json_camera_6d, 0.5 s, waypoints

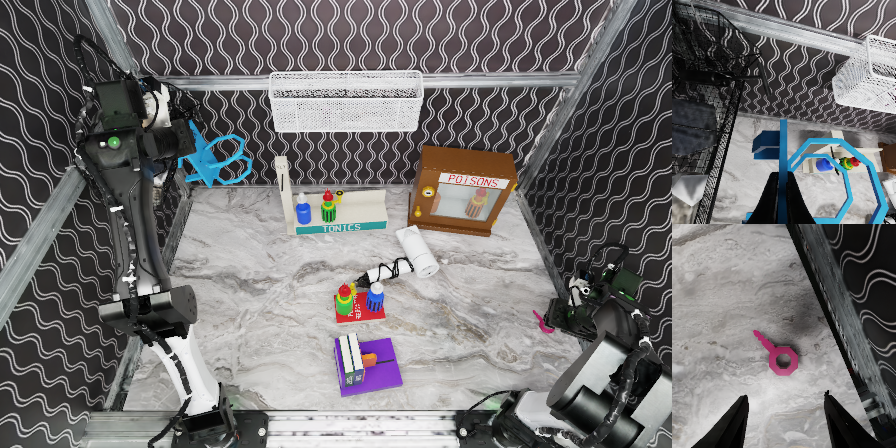R 540 237 846, 15 34 93, 91 31 -26, 57. L -315 -181 743, 8 -31 95, 98 -17 -14, 6. Camera 888, -1 -62 -78
{"right": {"position": [0.540, 0.237, 0.846], "rotation": [0.380, -0.887, 0.264, 0.913, 0.313, -0.261], "gripper": 0.057}, "left": {"position": [-0.315, -0.181, 0.743], "rotation": [-0.204, -0.937, -0.285, 0.975, -0.170, -0.140], "gripper": 0.006}}

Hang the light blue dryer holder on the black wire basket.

{"right": {"position": [0.540, 0.237, 0.845], "rotation": [0.380, -0.887, 0.264, 0.913, 0.313, -0.261], "gripper": 0.056}, "left": {"position": [-0.361, -0.171, 0.752], "rotation": [-0.251, -0.927, -0.279, 0.962, -0.206, -0.181], "gripper": 0.000}}
